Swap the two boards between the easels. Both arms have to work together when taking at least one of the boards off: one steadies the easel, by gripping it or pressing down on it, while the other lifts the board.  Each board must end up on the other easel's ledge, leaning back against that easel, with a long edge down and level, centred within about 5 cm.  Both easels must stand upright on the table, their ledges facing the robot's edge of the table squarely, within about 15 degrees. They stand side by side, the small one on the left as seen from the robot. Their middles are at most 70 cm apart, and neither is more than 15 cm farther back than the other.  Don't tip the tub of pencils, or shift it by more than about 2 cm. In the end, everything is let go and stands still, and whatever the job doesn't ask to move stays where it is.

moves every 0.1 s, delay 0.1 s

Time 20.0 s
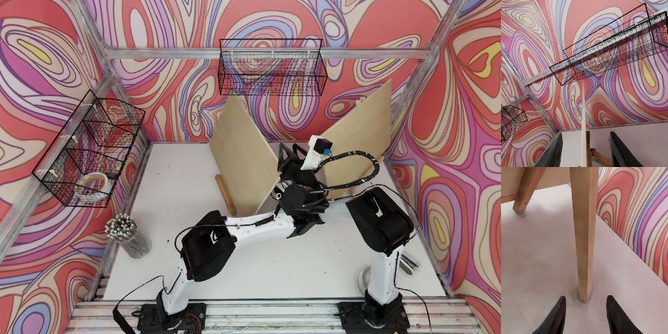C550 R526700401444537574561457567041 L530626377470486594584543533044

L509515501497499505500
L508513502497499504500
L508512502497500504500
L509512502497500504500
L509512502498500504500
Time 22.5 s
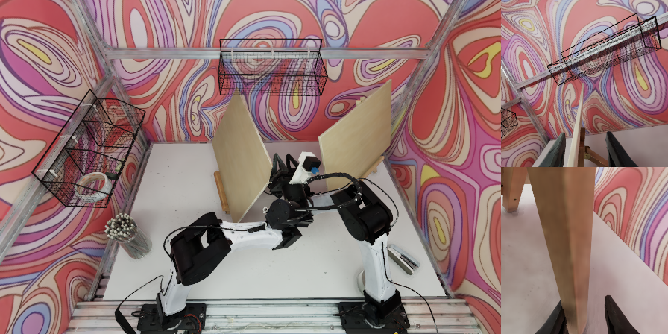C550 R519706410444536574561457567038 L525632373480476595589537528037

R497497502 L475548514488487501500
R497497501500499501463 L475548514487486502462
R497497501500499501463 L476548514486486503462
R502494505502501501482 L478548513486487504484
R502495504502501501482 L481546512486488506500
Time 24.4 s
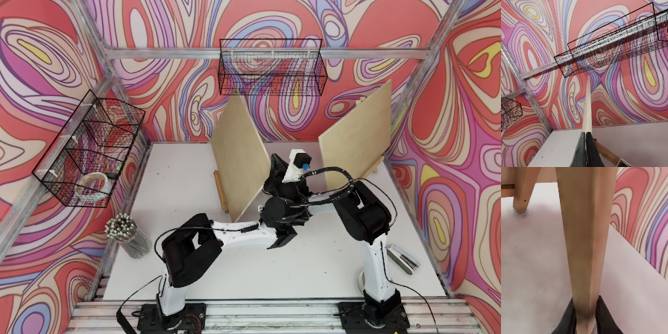C550 R517706409442537572559459569020 L519631373473484595588536531000

R500496501 L482514497491492504500
R500496501 L481512496491493504500
R500496501 L483513497491493504500
R500496501 L485513498492493504500
R500496501 L487514499493494503500
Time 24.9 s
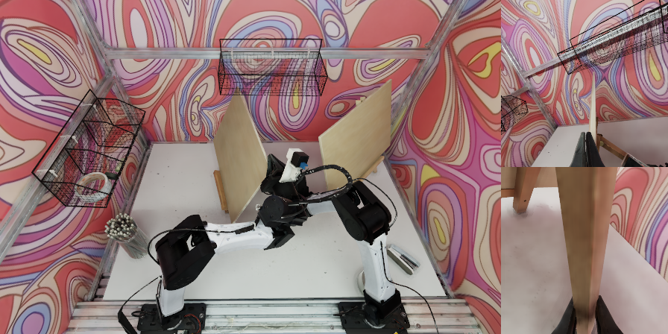C550 R517706409442537572559458569020 L517631372472486595587538531000

R500496501 L487513500494494503500
R500496501 L487513500494494503500
R500496501 L487513500494494502500
R500497501 L488513500494494502500
R500497501 L490513501495494502500
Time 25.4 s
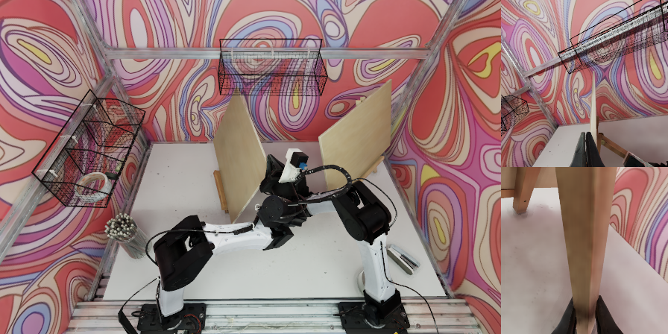C550 R517706409442536573559458569020 L516631371472487595587539531000

R500498501 L491513501495494502500
L491513501495494502500
L492514502495495502500
L493514502495495502500
L493513502495495502500
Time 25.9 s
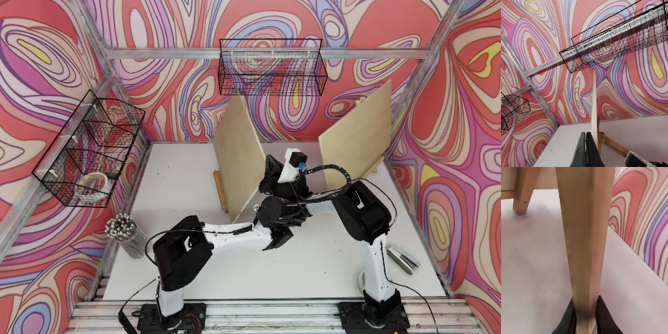C550 R517706409442536573559458569019 L515631371471487595587539532000

L493513502495495502500
L493513502495495502500
L493513502495495502500
L493513502495495501500
L493513502495495501500
L493513502495495502500
L495511502496496502514
L496509502496496501506
L498503501497497501506
L502498501498499501500
L504494501498500500509
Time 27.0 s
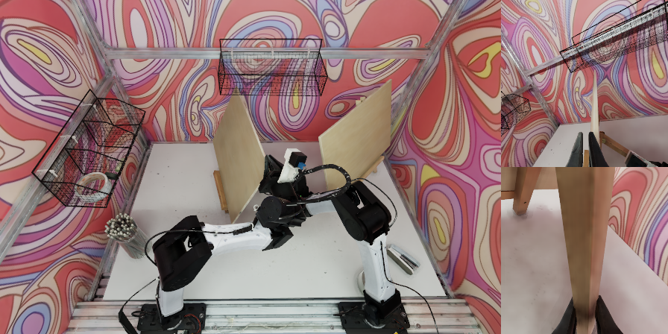C550 R517706409442536573559458569019 L515631371470487595586538532006

L507490502498501500507
L509490503498503500511
L510489503498504500508
L510489504499505499511
R498499499 L510489504499506498507
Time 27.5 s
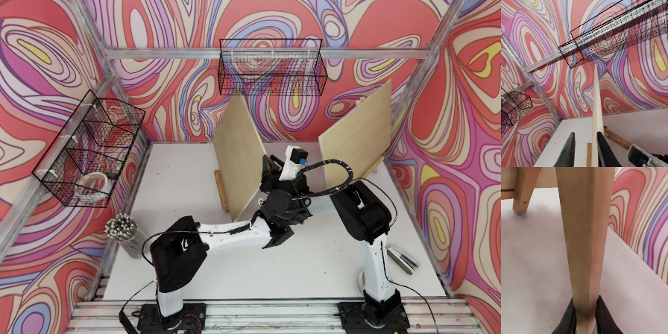C550 R518706410442536573560458568019 L515631371467494594585542532022

R498499499 L511489505499506498511
R498499499 L511489505499507498508
R498499499 L511488506499507498511
R498499499 L511488506499508497507
R498499499 L512487506499508496509
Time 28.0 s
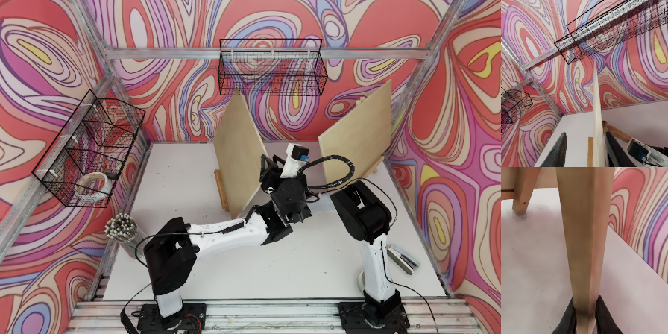C550 R518706410442536573561459568019 L516633373466499594583547530039

R498500498 L513482504500509493505
R499500498 L512479502502510492505
R499500498 L511480501502510492500
L511480501503510492500
L511477501504510491500
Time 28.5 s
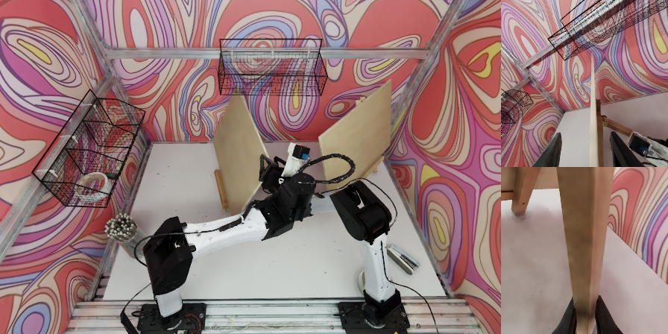C550 R518705410442536574561459568019 L516635374466502594581551528045

L511475501505510489500
L510476501505509490500
L509483500503507493500
L508493501502505497500
L507501501500504500500
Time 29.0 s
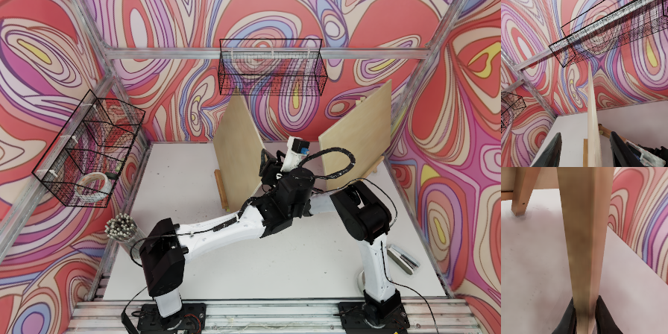C550 R518705410443536574561459568019 L518627374472501596588541525045

L505504501
L503504500
L501505500
L500504500
L499504500
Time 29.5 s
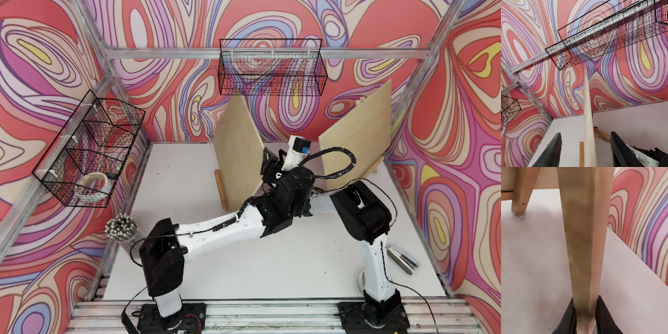C550 R518705410442536574560458568019 L519628374475501597588541522045

L500504500
L500504500
L500504500
L500504500
L499503500
L499502500
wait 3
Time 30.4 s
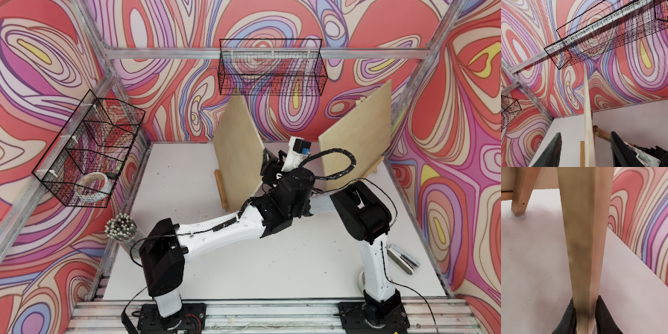C550 R518705410442536574560458568019 L519628374475502597588542522045

L501501501
L501502501501499500500
R500501500 L502504502
L502506503
R500500500 L501511506501498500500
L499516508
L495522511
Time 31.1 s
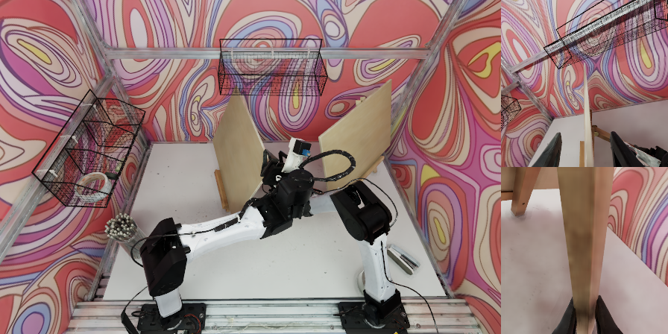C550 R518705410442536574560458568019 L519631375474501597588542523045

L489524514
L487523514
L488521514502501498500
L492514511503502497490
L494509509503502496490
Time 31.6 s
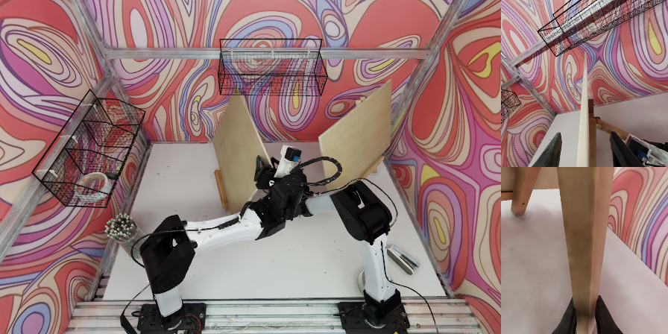C550 R518705410442536574560458568019 L513643379471502596585546525042

L497502507504502496491
L498500506503502496500
L500498504503502497500
L501497503502502498500
L501497502502501498466
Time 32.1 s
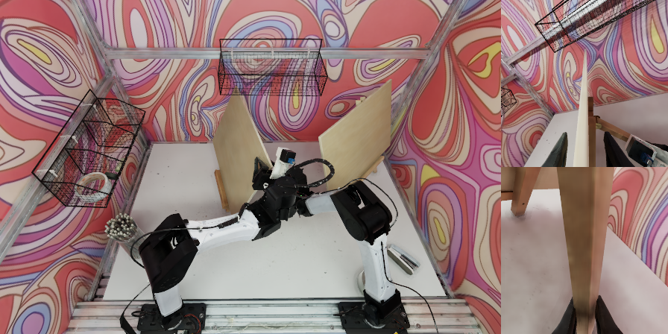C550 R518705410443536574560458568019 L511644380472501596586544525034

L501497502502501498466
L501497502502501499486
L501497502501501498493
L501497502501501498493
L501497502501501499493
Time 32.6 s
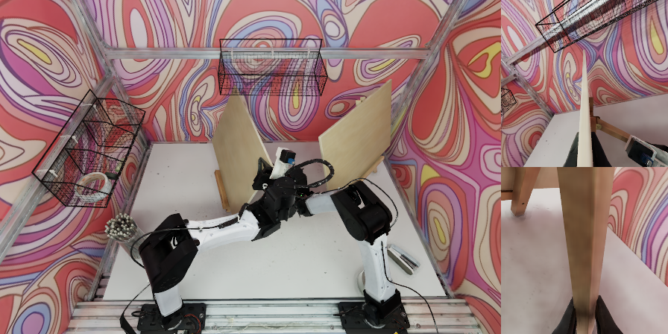C550 R518705410443536574560458568019 L511644380472501596586544525008

L502496502
L502494502
L501490500501501498493
L501485499
L497479495500500498493
L494475493
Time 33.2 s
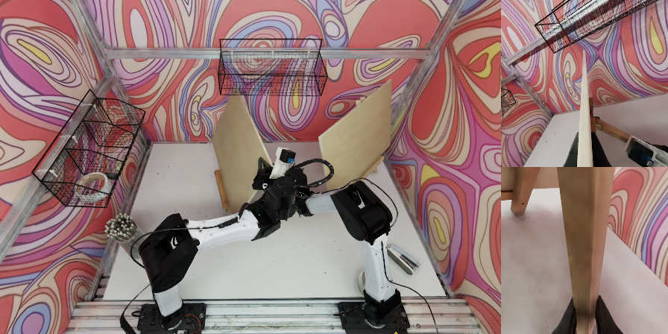C550 R518705410442536573560458568019 L512644381472501596586544524008

L492473491500500497493
R501500502 L488471489500499496493
R501500502 L487470488501498496493
R501500502 L486470488501498496493
R501500502 L486470488502497495493
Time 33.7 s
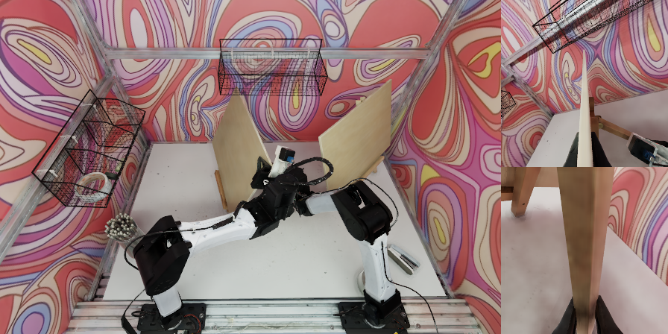C550 R518705410442536573560458568019 L510642380474504596586546521008

R501500502 L486470489502497495493
R501500502 L486470489502497495493
R501501502 L485470488502496495493
R501501502 L486472489502496496493
R501501501 L487474490503496496493
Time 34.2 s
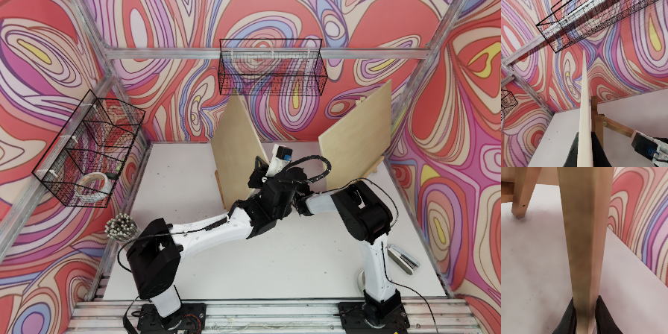C550 R518705410442535573560458568019 L509640378474506596587545520008

R501502500 L488475491503496496493
R501503500 L489476491503496496493
R501502500 L489476491503496496493
R501502500 L489476492503496496493
R501502500 L489478493503496496493
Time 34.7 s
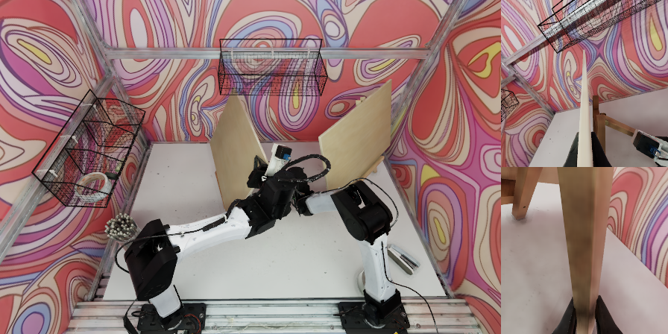C550 R518704410442535573560458568019 L507638378473506596587545521008

R500502500 L492483494503497496493
R500502499 L497491496502498498493
R500502499
R500502499 L504503501
R500502500 L504503502
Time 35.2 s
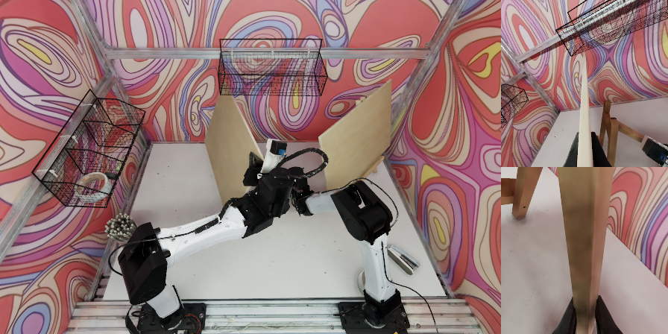C550 R518704411442535573560458568019 L505633376470504595587541526008

R500502500 L504503503
R500502499 L504504503
R500502500 L504504502
R500502500 L504505502
R500502499 L503505502
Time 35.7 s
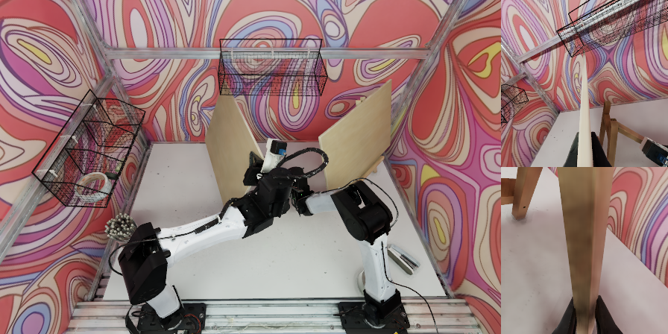C550 R518704411442535573560458568019 L505633376470503595587541526008

R500502499 L503504502
R500502499 L501503501
R500502499
R500502500
R500502499
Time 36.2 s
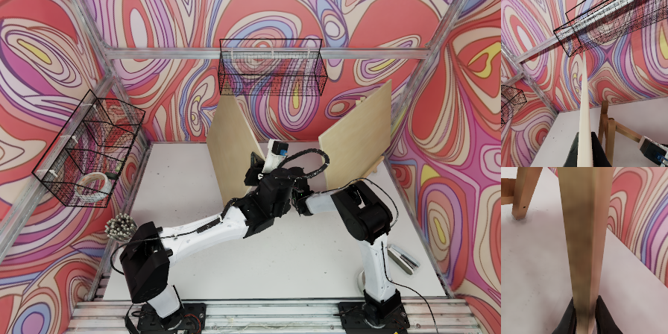C550 R518704411442535573560458568019 L506633376471504596588541525008

R500502500
R500502499
R500502500500500500524 L496501499
R500502499500500500524 L492502498
R500502499500500500520 L481502495499500499493
R501505498 L472501492500500498493
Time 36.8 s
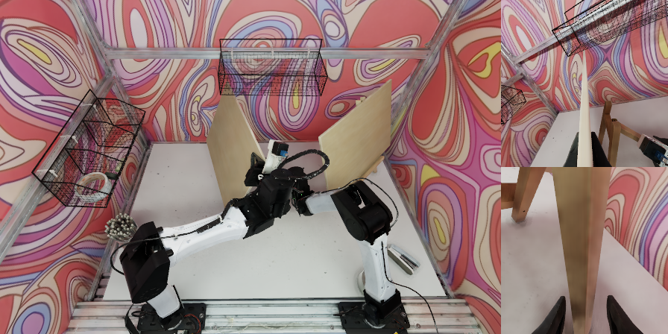C550 R518703411442533574561458567042 L506636376472504596587543524008

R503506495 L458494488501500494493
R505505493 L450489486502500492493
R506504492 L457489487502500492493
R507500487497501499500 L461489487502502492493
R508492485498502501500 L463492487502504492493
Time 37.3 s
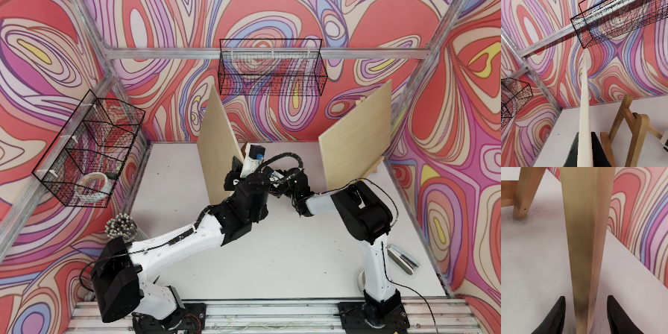C550 R519705410442535574561458568042 L490631372473504596590535525008

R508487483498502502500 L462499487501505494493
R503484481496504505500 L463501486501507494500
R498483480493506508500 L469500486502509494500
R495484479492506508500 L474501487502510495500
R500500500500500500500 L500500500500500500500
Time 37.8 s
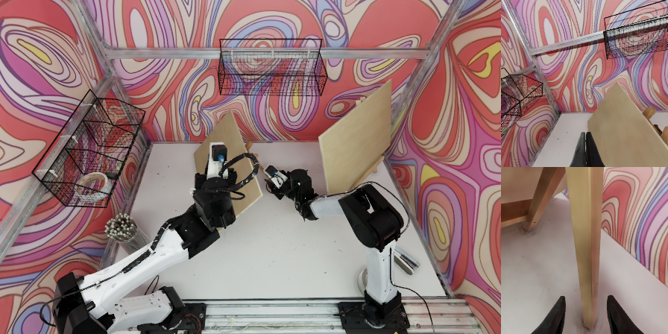C550 R518696404442531575567465566042 L472623365477498597595519523000

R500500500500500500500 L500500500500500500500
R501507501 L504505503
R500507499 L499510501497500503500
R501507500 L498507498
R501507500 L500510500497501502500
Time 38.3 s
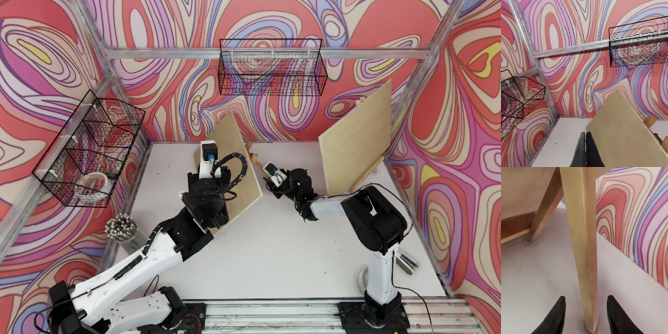C550 R518694404442530576568465565042 L472620365476495597596516524000

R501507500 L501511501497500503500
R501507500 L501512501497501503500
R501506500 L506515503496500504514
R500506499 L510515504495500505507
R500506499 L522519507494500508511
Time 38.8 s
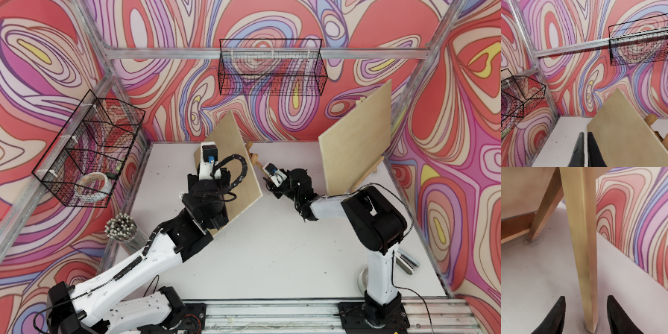C550 R518694404442530576568465565042 L472622365476497597595518524009

R500506499 L531525510492499511505
R501504500 L527521508493499510506
R501502500 L526517506495498509516
L525512504497496508516
L532514506496496509509
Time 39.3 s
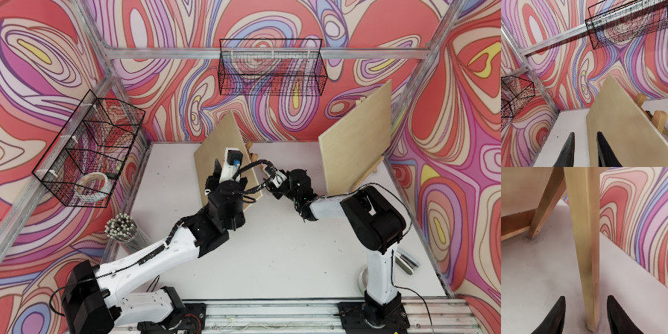C550 R518696404443531576567465565042 L484633368478503597592534520028

L523509505497497506500
L521510503498496506514
L522510502498496507514
L532516503497496509508
L524513503498497507500
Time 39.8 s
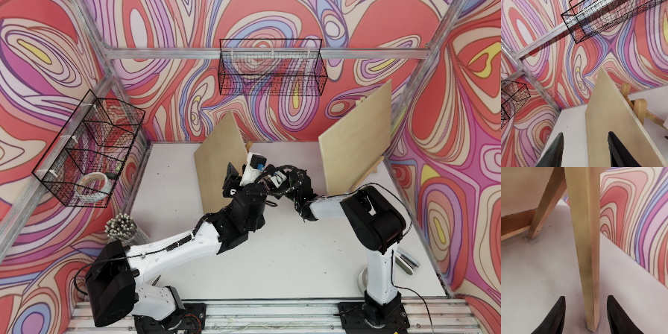C550 R518696404443531576567465565042 L496641370476506597586547519041

L522514501498497507508
L523513500499496507508
L529516501498496508505
L525514501498497507500
L518512500499497506500
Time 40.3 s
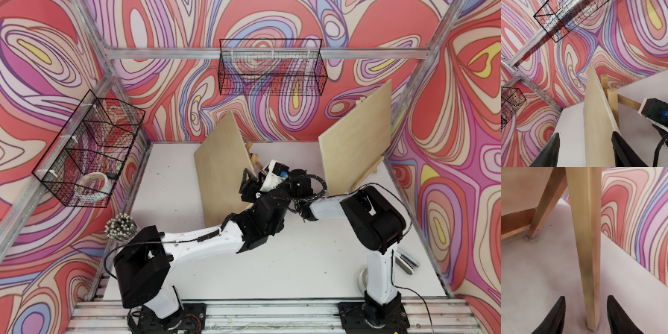C550 R518696404443532576567465565042 L507650371475507596579559517049

L514508499499497505500
L515508499500497505500
L515508499499497505500
L512507499500497504500
L510504499500497503500
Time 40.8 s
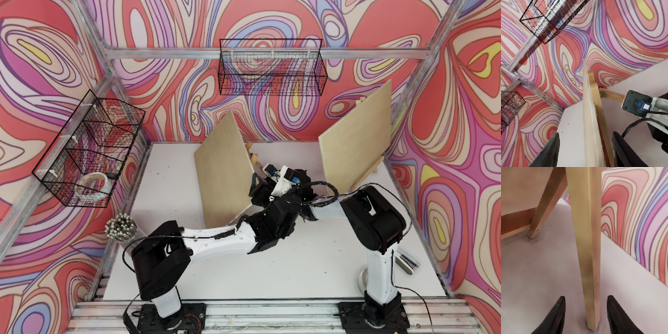C550 R518696404443532576567465565042 L512654371473507596575564516049

L509504499500497502500
L509503499500498502500
L509504499
L508506499500498503500
L507504499
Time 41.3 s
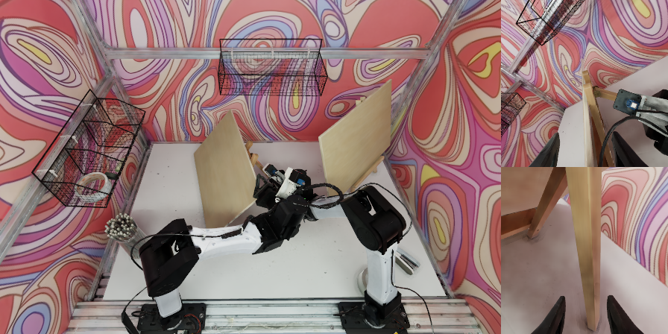C550 R518696404443532576567465565042 L514656371472506596572567516049

L505502499
L504499499
L503498499
L503498499
L503498499
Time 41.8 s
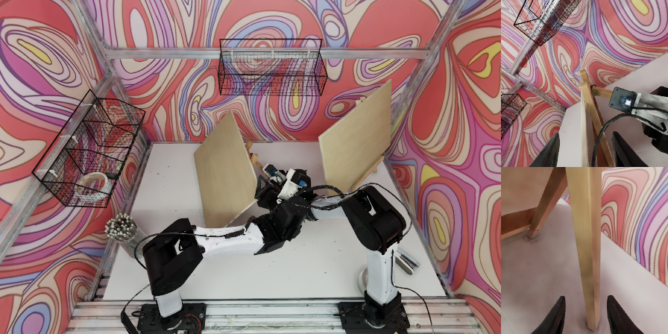C550 R518696404443532576567465565042 L515657371472506596571568517049

L503499500
hold
hold
hold
hold
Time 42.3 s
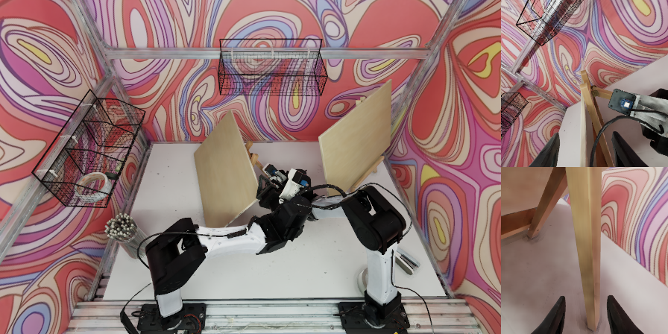C550 R518696404443532576567465565042 L515656371470505595571568518049

hold
L499501500
L497503500
L492507501501499499495
L488511502501499499495
L481519503501499499492
L477522505501499499494
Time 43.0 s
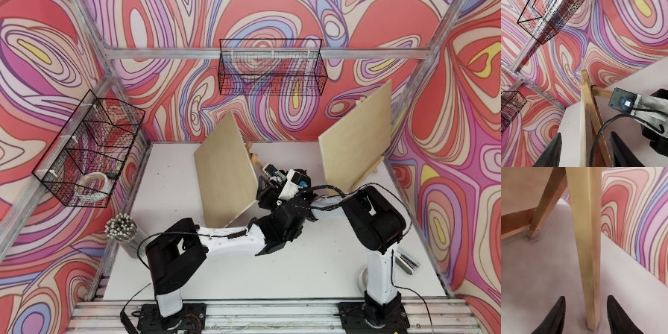C550 R518696404443532576567465565042 L514659370470505595572566519043

L475521507501500499493
L476518507
L481514506502502498495
L485510504502502498500
L490505503502502497500
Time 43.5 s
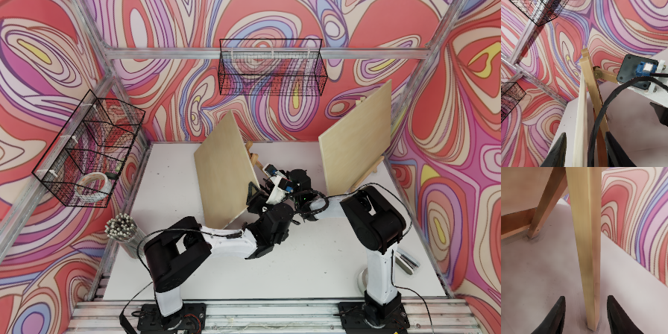C550 R518696404443532576567465565042 L505667372467504594571567522034

L493504503501503498500
L495504502
L496503502
L496502501500502500465
L496502501499502500465
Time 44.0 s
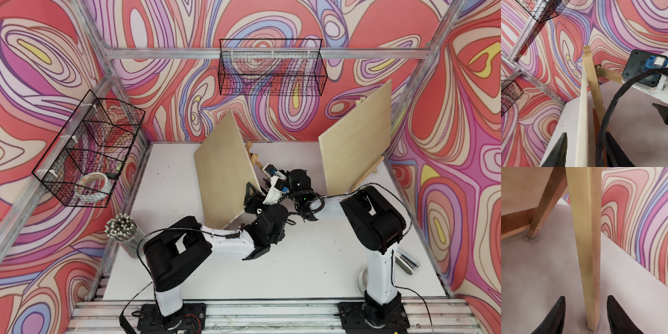C550 R518696404443532576567465565042 L504667373468503595573565522014

L496502501499501501486
L496502500500501498493
L496502501501500498493
L497502501501500497493
L496500500501500496493
